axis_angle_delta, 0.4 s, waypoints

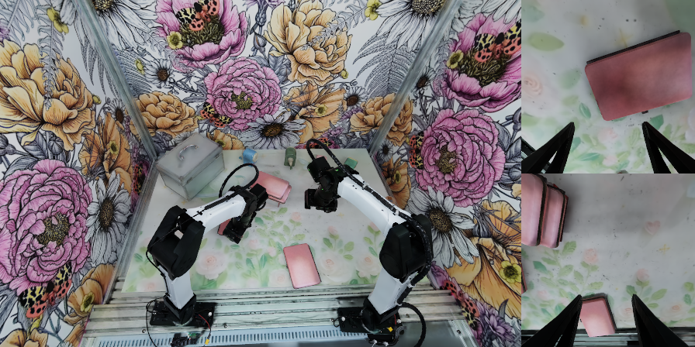R 346 -145 134, 19 4 -98, -4 -100 -4, 64. L 279 147 62, 10 17 -98, 90 -44 2, 87. Camera -130 66 885, 64 0 -76, 3 -100 2

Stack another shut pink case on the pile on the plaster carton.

right position: -7.0 -13.1 1.4; rotation: -0.23 0.70 0.68 12.9; gripper: 4.4
left position: 1.1 -4.4 -1.3; rotation: 0.02 -0.42 0.91 9.2; gripper: 9.3
